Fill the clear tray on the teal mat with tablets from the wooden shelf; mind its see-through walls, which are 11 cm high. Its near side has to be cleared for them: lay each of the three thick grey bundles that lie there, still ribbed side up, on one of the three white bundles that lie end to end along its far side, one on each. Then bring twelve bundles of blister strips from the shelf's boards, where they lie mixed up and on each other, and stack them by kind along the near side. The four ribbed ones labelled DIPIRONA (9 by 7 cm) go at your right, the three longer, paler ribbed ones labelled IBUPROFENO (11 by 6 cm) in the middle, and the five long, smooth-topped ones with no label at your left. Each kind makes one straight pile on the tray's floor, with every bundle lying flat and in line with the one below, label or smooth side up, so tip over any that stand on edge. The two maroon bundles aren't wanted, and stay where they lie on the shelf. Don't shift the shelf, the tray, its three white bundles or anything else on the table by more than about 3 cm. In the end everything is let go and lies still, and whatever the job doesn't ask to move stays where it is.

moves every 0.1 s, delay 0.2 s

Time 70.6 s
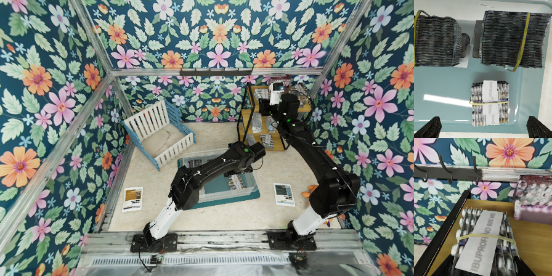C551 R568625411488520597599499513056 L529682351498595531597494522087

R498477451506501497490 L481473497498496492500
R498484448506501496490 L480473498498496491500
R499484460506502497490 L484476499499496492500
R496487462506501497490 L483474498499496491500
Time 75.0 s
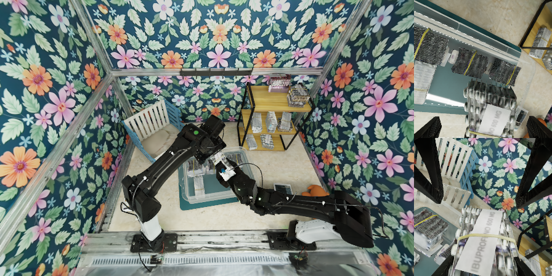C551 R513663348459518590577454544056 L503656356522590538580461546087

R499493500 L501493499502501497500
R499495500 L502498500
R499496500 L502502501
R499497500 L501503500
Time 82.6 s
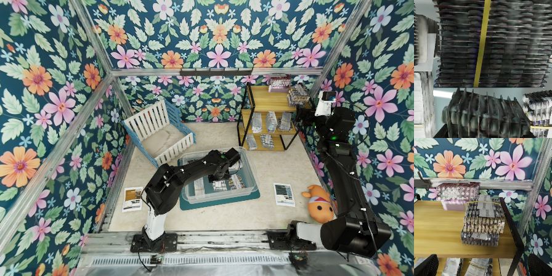C551 R606614388504510599600497496090 L510702348499597523598497518056

R501511516496500503500 L495514496499502503490
R501512515496500503500 L496513496499502503490
R501513515496500503500 L496512496498502503490
R501512515496500503500 L497512497498502503490
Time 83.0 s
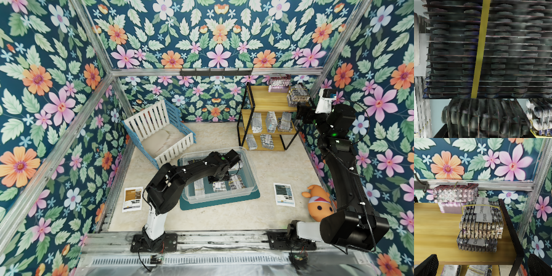C551 R607614391503511599600497497090 L510706348499597523598497518056

R500511515497500503500 L496513496498502503490
R499511512497500503500 L495510495498502503490
R499511509497500503500 L495507495498502504490
R500510508497500503500 L496504496498502503490
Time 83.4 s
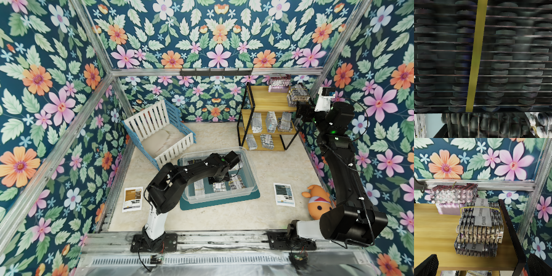C551 R607614394503512599600498497090 L510708348499597523598497518056

R500509507497500503500 L496504496498502503490
R500510507497500503500 L496503496498502503490
R500512507497501503500 L495503496498502503490
R500512506497501502500 L495503496498501503490
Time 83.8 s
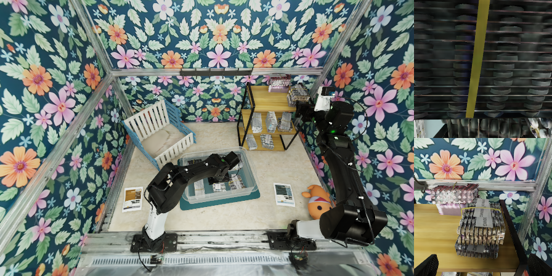C551 R607614394503511599600498497090 L510709348499597523598497517056

R500508504 L495502496498501503490
R501505501 L496502496499500503490
R502503500 L497501497
R501503500
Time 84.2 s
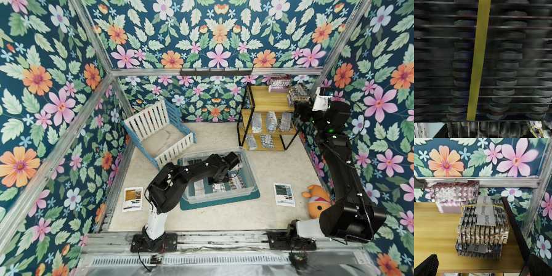C551 R606616395503513599600500497090 L509709347497597522599499516056

R501503500
R500503500
R500503500
R500503500
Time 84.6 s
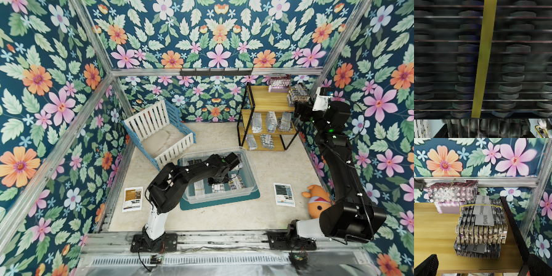C551 R607616395503514599600500496090 L509709347496597522599500516056

R500503500
R500503500
R500502500
R500502500
R500502500
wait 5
R499501508 L500504500
R498502515 L500508500
R499501526 L500509500
R500494530 L501509501
R502484526505501499500 L502506502
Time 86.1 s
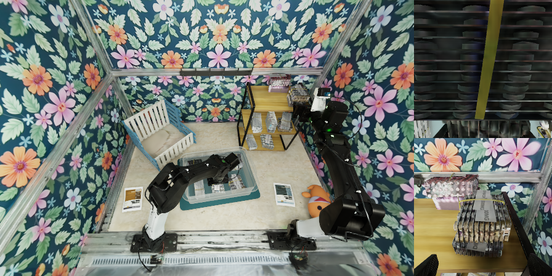C551 R606621399503518598600501497090 L508711346495598522599501516056

R502479521506501499500 L503504503
R501478517506501499500 L503503502
R501478515506501499500 L503502502
R500481513506501499500 L502502502
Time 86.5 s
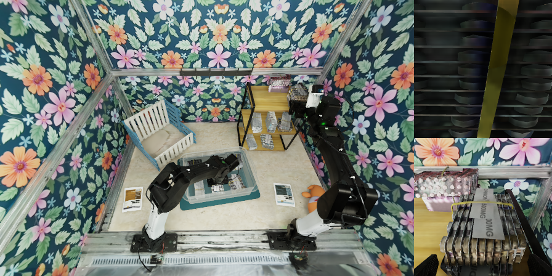C551 R606622408503519598600501497090 L508712346495598522599501516056

R501484511505501499500 L502502502
R501484511505501499500 L502502502
R501482511505501499500 L502502502
R500483509505501499500 L501502502
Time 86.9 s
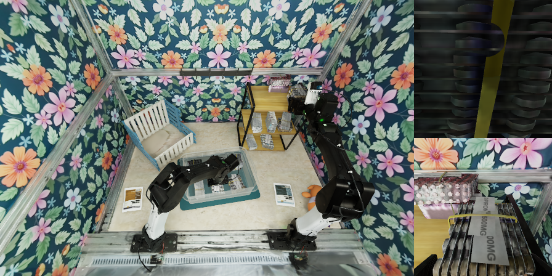C551 R607622411503519598600500497090 L508712346495597522599501516056

R500485505505500499493 L502502502
R500488502505500500493 L502502501
R500487501505500500495 L502502501500501499518
R500487501505500500500 L501502501500501499518
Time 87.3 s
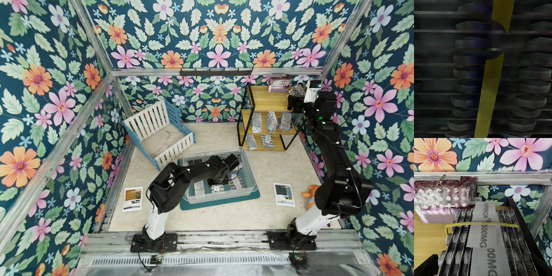C551 R606622413503518598600500497084 L508712347495597522599501516056

R501488501504500500500 L501501501500501499512
R501488501504500500500
R500488501504500500500 L498499498
R500489501504500500500 L497499498
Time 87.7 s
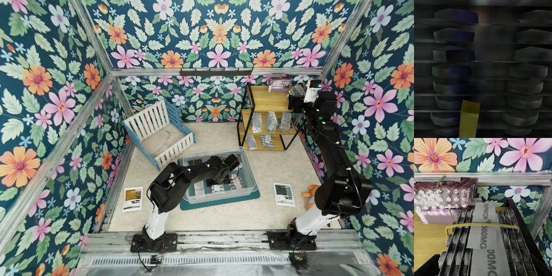C551 R606621413503518598600500497084 L510713347497597523599499516072

R500490501503500500500 L497499498
R501492501 L497499498
R501494501 L498499497
R501497500 L499499497
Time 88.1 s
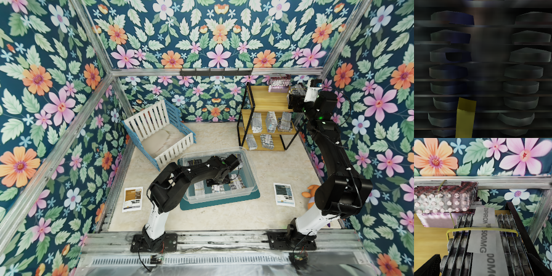C551 R606619413503515599600500497084 L510713347497597523599499516072

L499499498
R501503501 L499498499
R500503501
R500502500 L501498500
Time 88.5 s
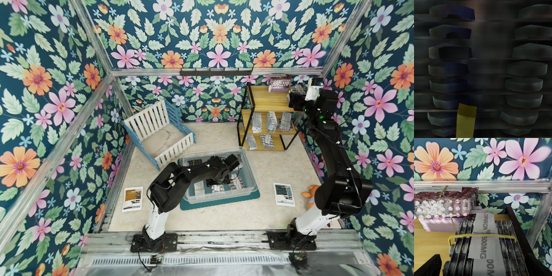C551 R606618413503514599600500497084 L509713347497597522599500515072

L501498500
L501498500
L501498501
L501498501
L500498501
L501498501
R500500499500500500466 L500483500
R500500499500500500466 L500468500
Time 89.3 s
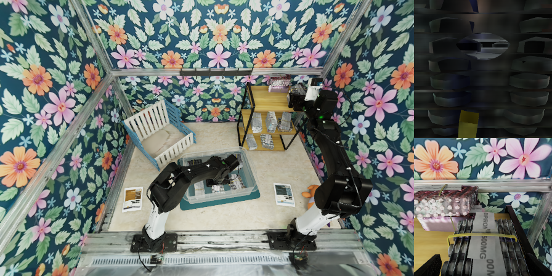C551 R607618414503514599600500497084 L509713347497597522599500515072

R500500499500500500482 L501463501
R500500499500500500487 L503453503
R500500499500500500487 L501452501
R500500499500500500487 L499466499
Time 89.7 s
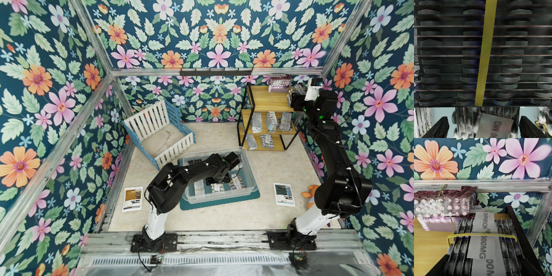C551 R607618414503514599600500496064 L509705347497597523599499515072

L496467500499498500500
L493466500499497499500
R500489498 L493461502500496497519
R500479497 L493457503501495494519
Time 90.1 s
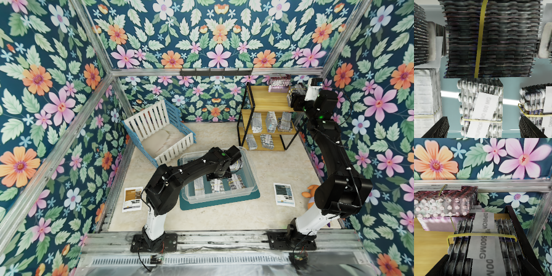C551 R607618414503514599600500496064 L509695347497598522599500515072

R487475490500499498490 L492458504501494493510
R476477484502498497490 L493459503501493493500
R466490478501496496490 L494465503501493493500
R460494472501495495490 L495470503501494493500
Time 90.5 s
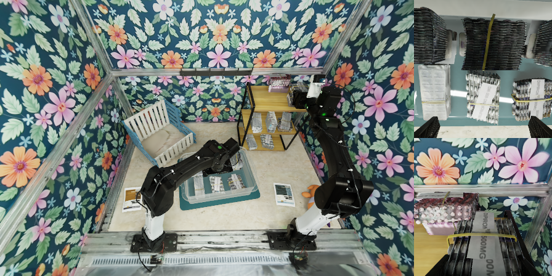C551 R605614412503515599600500497064 L507683348501597523598494520091

R463493470503496494490 L495474502501494493500
R466494472504496493490 L496475503501494493500
R467498473504497493490 L497474504501494493500
R467499474505497493490 L498473505502494492500
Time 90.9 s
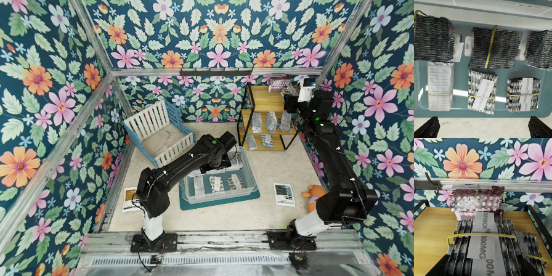C551 R591615404496517598600498504064 L505676349505597523596489524091

R476495481506498494490 L498478504502495494500
R478493481507498494490 L498479503502495494500
R477494480508498494490 L498478504502495493500
R470500476508496493490 L498476505503495492500
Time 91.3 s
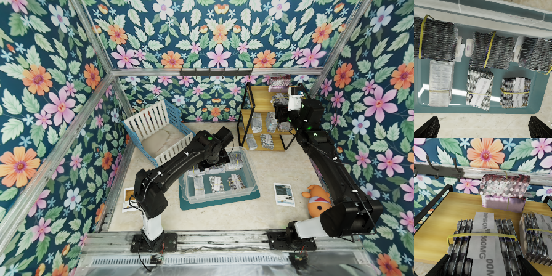C551 R581620397492519598599493510064 L504671349508597524595485528091

R476495481508497494490 L498478505503495493500
R478495482508497495490 L499477505503495493500
R478496482509498495490 L499477505503495493500
R472502477508496494490 L498476506503495492500
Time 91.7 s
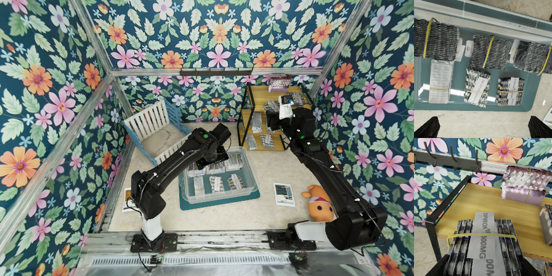C551 R571624391487519597598488515064 L503666350512596526593480531091

R478498482508497495490 L498479505503495493500
R480497483508498495490 L499479505503495493500
R479498482509498495490 L499478505503495493500
R473504478508496495490 L499477505503495493500
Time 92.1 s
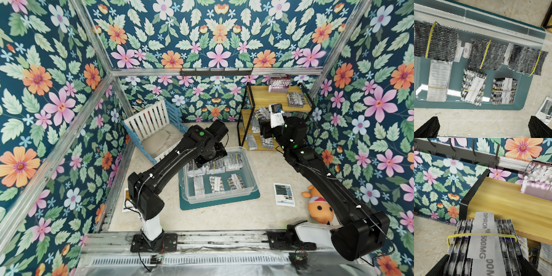C551 R562629385483519597596484521064 L502662351515595527591476534091

R480500482508497496490 L499480505503496493500
R481499484508498496490 L499480504503496493500
R479499483509498496490 L499480504503495493500
R473504479509497496490 L499478506504495493500
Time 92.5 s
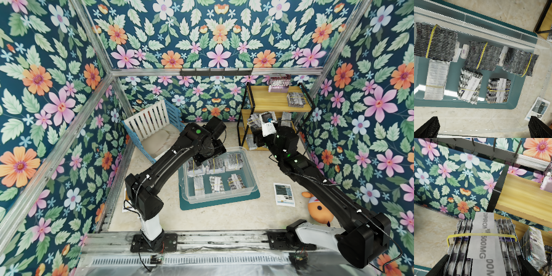C551 R553635379478519596594479526064 L501658352518594529589472537091

R481500483508498497490 L500480505504495493500
R482500484508498497490 L499481505504495493500
R481499483509498498490 L500481505503495493500
R474504479509497497490 L500481506504495493500
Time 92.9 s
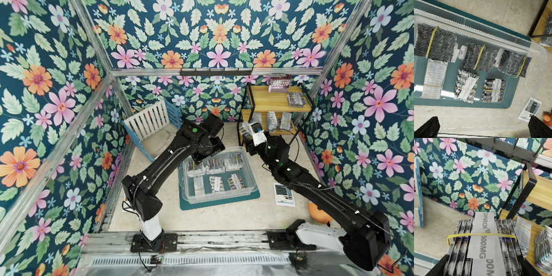C551 R545641372473519594591473531064 L500655353520593531586468539091

R480501484508498498490 L501483506504496493500
R482501485508499498490 L501485506503496494500
R481502485508499498490 L502485507504496494500
R474509481507497497490 L503485507504496493500
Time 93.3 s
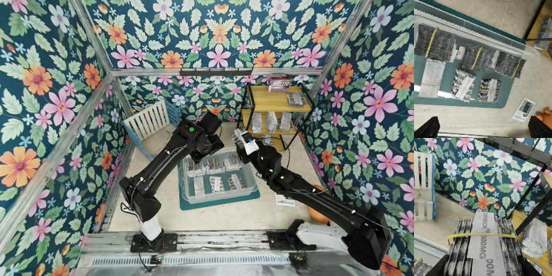C551 R536646366468518593588469536064 L500652353523592533584465541091

R479507486506498498490 L503487506504497494500
R480509488506499498490 L505488507504497494500
R478510486506499498490 L506490508505497494500
R474513483506498498490 L508492508505497493500
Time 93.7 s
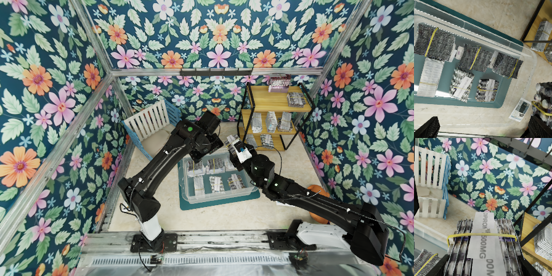C551 R528651360464517592584464540064 L499651353524591534582463543091

R479510486505498498490 L507493508504497494500
R484507490506500499490 L508496507504498495500
R487503492506500500490 L510499507504498496500
R486503491505500500490 L510501507503499496500
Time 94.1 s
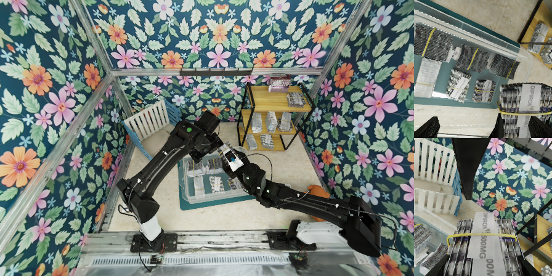C551 R520657354460517590581460543064 L500651354525590535581460544091

R488504492505500500490 L509500507503498496500
R491502494504500500490 L509499506504499496500
R493502495504501500490 L509499506504499496500
R494501496504501500490 L509497505504499497500
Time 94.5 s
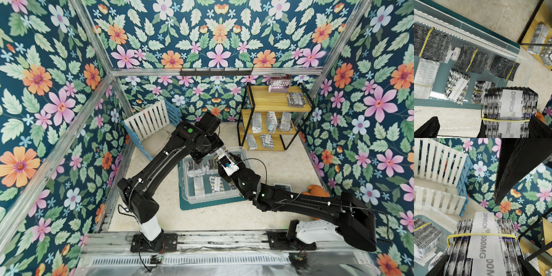C551 R515660351458516589579458544064 L500653355525590535580460545091

R494501496503500500490 L509495506504499496500
R495502496 L509495505504499497500
R495502496 L508497506504499497500
R495502496 L507497505504499497500
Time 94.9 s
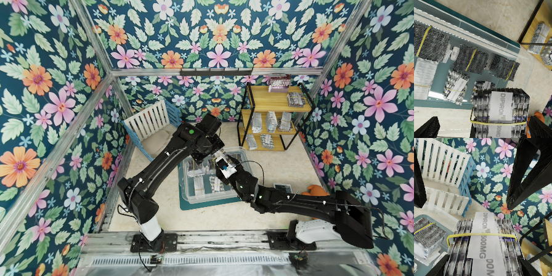C551 R513661350458515589579457545064 L501654355526590536580460545091

R497502498 L506497505503499498500
L506494505504499497500
R501499500503501501490 L506493505504499497500
L506493506504499497500
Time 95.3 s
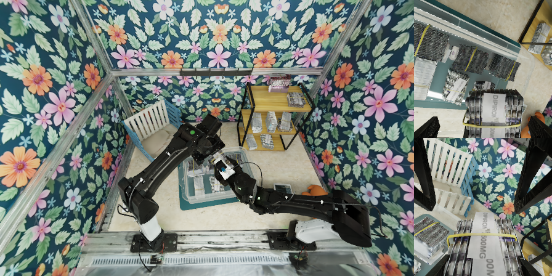C551 R512661349457515589578457545064 L502655354525590535580460545091

L505493505504499497500
L504494505504499498500
R499498499 L502495504503499499500
R499498499 L501497503
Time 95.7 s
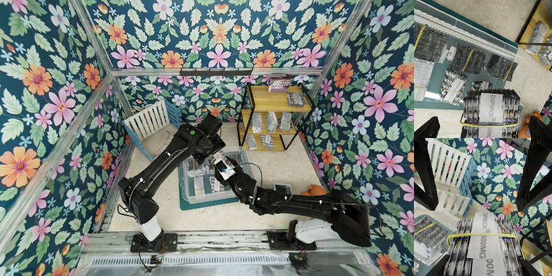C551 R512662349458513590579456543064 L503654355527589537579458544091

L500498502
hold
hold
hold
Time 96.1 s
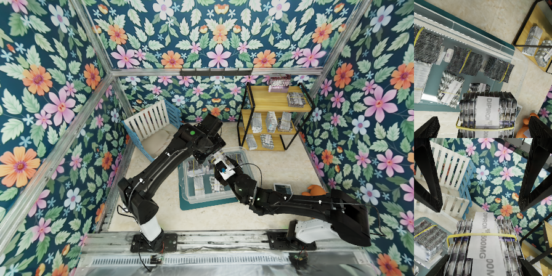C551 R512661349458512590579457543064 L503654356527588539579457544091

hold
hold
hold
L500503499
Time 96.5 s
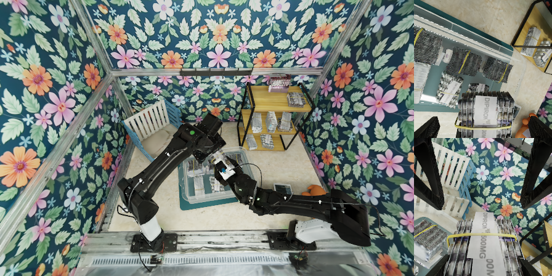C551 R512661349458512590579456543064 L503653356527588539578456544091

L500503499
L500503499
L508515500
L516528500
L518534502
L516531504
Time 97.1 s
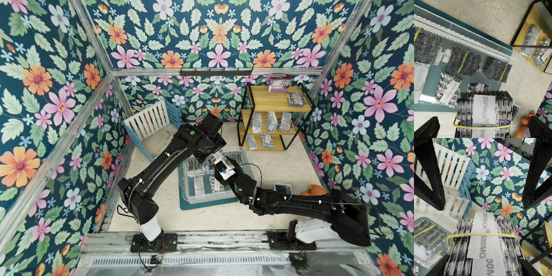C551 R512661349458512590579456543064 L505655355527588539579456543091

L510517508
L506511508
L504509506500499499461
L503510504499500500461
